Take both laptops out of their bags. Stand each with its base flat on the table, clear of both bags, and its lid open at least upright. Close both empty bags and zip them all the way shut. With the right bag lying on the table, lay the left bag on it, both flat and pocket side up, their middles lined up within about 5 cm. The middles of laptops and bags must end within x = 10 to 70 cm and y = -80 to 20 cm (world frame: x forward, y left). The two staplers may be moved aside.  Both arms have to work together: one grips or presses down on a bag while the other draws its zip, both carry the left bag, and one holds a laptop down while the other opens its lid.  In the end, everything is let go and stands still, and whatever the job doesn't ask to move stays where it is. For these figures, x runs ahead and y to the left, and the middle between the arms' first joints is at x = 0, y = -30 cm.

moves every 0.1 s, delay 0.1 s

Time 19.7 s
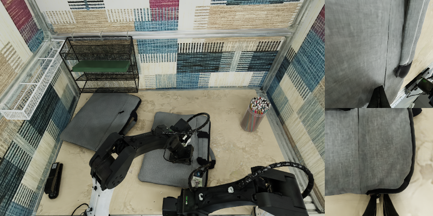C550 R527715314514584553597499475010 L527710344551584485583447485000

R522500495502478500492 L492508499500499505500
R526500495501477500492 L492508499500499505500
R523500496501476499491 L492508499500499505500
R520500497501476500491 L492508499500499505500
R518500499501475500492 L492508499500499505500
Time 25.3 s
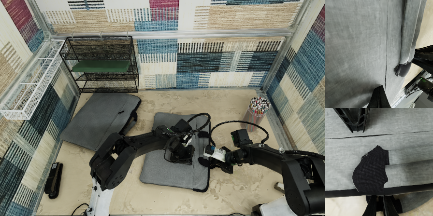C550 R550715347440579515525500597010 L528710344553584486582446484000

R502499500 L490508498498498506500
L490508497498499506500
L490508497498499506500
L490508497498499506500
L490508497498499506500
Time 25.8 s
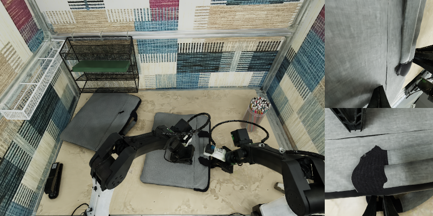C550 R550715347442580516527500596010 L528710345553584486582446484000

R502498513 L490508497498499506500
R504498526500500501492 L490508497497499506500
R505498537 L490508496497499506500
R503498540501497502491 L489509494496499506500
R501498539502496502491 L490508491495499506500
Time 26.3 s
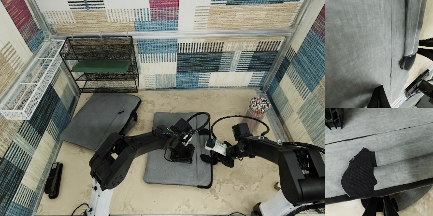C550 R554715356444581515530503595010 L528709347553584489583446483000

R500498539502496502491 L491508489494500505500
R500498540502497502491 L491508489494500505500
R500498541502498502491 L491508488494500505500
R501498541502499500491 L492508488494500505500
R502498542502501499491 L492508487494500505500
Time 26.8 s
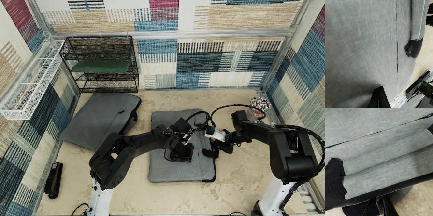C550 R556715371445582514529504596010 L527709347552585490583447483000

R503498543501503497491 L492508487494500504500
R504499545501505495491 L492508488494500504500
R506499547501507494491 L492508487494501504500
R507499547501508492491 L493508486493501504500
R507499545501509493491 L493508486493501504500
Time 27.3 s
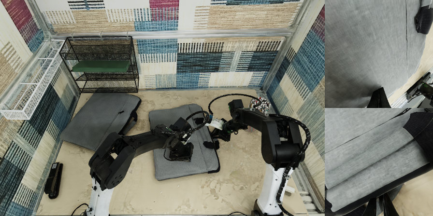C550 R557715387450585514534505594010 L527709348552585491584448484000

R507499543501509493491 L494508486493501503500
R507499541502510494491 L494508486494501503500
R507499541502510494491 L494508486494501503500
R506499530503508496491 L495508486494501503500
R504500521504505496491 L495508486493501503500
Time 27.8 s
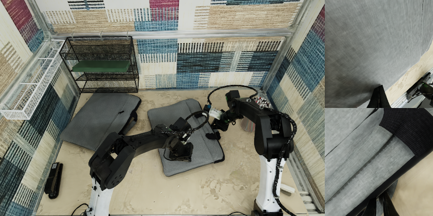C550 R559715400456588516545507589011 L527709348551585491584448484000

R503500513505502497491 L494508485493501503500
R503500512505502497491 L495508486493501503500
R503500512505501497491 L495508486494501503500
R503499512505501497491 L495507487494501503500
R503499512505501497491 L495507487494501503500
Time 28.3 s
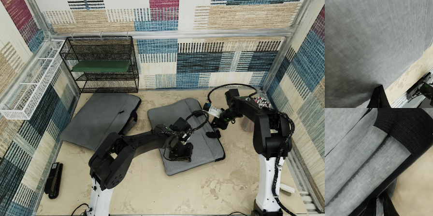C550 R559715400456589516546507588011 L526710348551585491584448484000

R503499512505500498491 L495507487494501503500
R503499511505500498491 L495507487494501503500
R502499511505500498491 L495507487494501503500
R502499510505499498491 L495507487494501503500
R502499510505499498491 L495507487494501503500
